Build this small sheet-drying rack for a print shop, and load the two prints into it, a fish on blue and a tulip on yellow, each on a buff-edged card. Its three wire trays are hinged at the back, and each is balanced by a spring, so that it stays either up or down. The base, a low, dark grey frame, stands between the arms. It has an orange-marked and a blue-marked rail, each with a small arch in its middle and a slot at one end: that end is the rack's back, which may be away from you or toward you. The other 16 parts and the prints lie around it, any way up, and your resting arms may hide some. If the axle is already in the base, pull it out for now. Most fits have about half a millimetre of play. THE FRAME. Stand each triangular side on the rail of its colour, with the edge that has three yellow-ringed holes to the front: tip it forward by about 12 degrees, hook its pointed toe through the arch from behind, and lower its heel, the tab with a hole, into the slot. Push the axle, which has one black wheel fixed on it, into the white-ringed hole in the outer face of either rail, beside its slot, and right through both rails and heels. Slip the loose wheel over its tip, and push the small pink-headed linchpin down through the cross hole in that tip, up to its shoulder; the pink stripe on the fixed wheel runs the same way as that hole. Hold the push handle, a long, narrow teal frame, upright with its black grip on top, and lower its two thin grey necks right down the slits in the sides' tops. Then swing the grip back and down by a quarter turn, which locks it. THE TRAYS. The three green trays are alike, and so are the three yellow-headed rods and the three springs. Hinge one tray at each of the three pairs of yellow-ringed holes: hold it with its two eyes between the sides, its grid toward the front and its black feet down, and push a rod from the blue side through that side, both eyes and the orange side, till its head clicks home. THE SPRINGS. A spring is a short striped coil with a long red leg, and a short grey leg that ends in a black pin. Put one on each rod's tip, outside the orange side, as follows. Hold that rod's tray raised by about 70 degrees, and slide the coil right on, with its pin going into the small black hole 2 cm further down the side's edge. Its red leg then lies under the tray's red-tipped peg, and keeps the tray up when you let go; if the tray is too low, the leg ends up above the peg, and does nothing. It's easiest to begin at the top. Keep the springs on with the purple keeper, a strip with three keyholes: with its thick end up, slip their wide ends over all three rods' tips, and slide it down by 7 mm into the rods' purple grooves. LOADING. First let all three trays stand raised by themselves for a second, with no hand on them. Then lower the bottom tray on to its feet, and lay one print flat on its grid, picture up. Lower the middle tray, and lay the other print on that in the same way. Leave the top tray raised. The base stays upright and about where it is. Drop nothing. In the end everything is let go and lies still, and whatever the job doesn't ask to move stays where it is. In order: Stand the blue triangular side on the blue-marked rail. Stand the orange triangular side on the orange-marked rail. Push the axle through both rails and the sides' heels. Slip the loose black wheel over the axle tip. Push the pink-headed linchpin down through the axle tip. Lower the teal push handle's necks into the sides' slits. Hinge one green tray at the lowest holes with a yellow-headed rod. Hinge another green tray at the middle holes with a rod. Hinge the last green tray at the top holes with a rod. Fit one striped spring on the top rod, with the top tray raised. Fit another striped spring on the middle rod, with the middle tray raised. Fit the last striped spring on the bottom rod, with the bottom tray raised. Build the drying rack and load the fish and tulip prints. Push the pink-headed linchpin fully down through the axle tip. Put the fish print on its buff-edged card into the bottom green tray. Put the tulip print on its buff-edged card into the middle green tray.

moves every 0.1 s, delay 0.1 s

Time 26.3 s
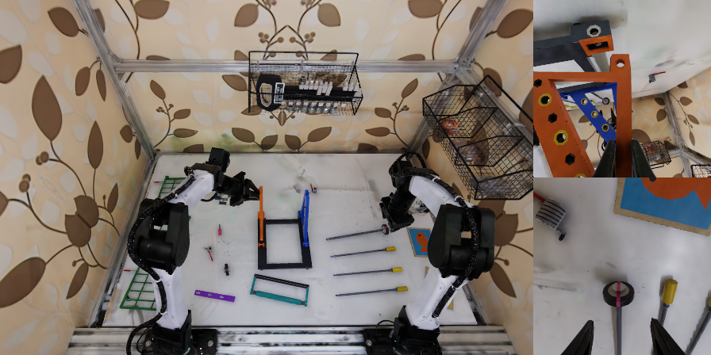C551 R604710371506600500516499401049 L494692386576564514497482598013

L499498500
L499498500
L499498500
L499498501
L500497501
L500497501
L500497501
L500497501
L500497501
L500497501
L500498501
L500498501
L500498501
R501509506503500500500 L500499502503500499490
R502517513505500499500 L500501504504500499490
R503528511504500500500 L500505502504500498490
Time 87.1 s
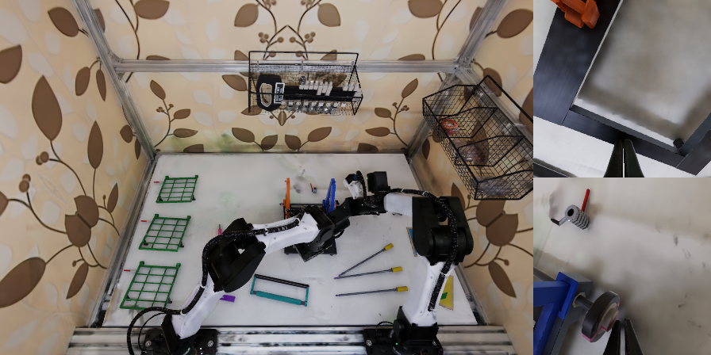C551 R568723396453579539587535535003 L535718349501599517587490548001

R499487506504503499500 L497550507498498503500
R498487506504503499500 L497550507498498503500
R498487506504503499500 L497550507498498503500
R498487506504503498500 L497550507498498503500
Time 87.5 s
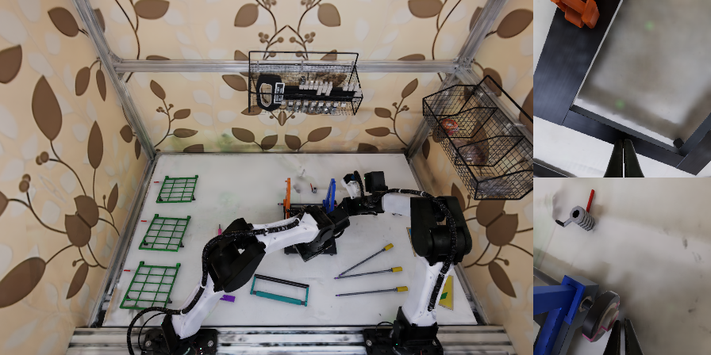C551 R567723396453579539587535535003 L535718349501599517587490548001

R497488505503503498500 L497550507498498503500
R497488505503503498500 L497550507498498503500
R499487506504503499500 L497550507498498503500
R498487506504503499500 L497550507498498503500
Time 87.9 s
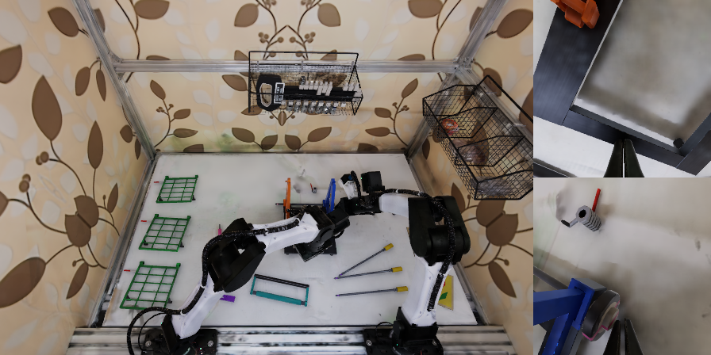C551 R565723396453579539587534535003 L535718349501599517587490548001

R496487506504503499500 L497550507498498503500
R496487506504502499500 L497550507498498503500
R496486506504502499500 L497550507498498503500
R496486505504501500500 L497550507498498503500
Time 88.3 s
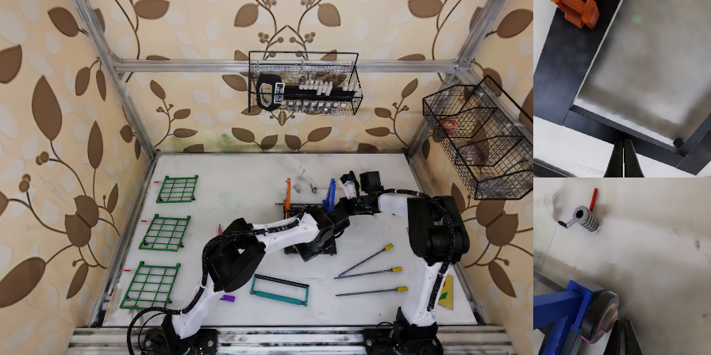C551 R565724396455580539588533533003 L535718349501599517587490548001

R496486505505501500500 L498550507498498503500
R496486505505501500500 L497550507498498503500
R496486505505501501500 L497550507498498503500
R496486505504500501500 L497550507498498503500
